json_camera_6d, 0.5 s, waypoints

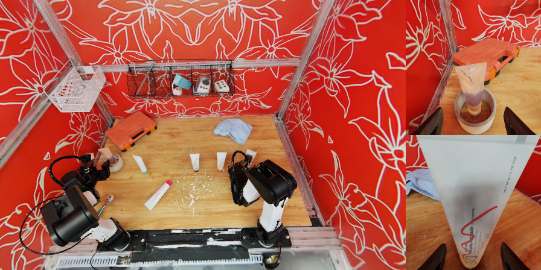R 234 154 938, 44 -49 75, 89 30 -33, 65. L -503 136 883, -7 -58 81, 100 -4 6, 70. Camera 888, -3 -64 -77
{"right": {"position": [0.234, 0.154, 0.938], "rotation": [0.065, -0.821, -0.567, 0.895, 0.300, -0.331], "gripper": 0.065}, "left": {"position": [-0.503, 0.136, 0.883], "rotation": [0.000, -0.816, -0.578, 0.998, -0.039, 0.056], "gripper": 0.070}}

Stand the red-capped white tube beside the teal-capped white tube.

{"right": {"position": [0.171, 0.187, 0.900], "rotation": [-0.396, -0.857, -0.329, 0.896, -0.281, -0.344], "gripper": 0.066}, "left": {"position": [-0.503, 0.136, 0.883], "rotation": [0.000, -0.816, -0.578, 0.998, -0.039, 0.056], "gripper": 0.070}}
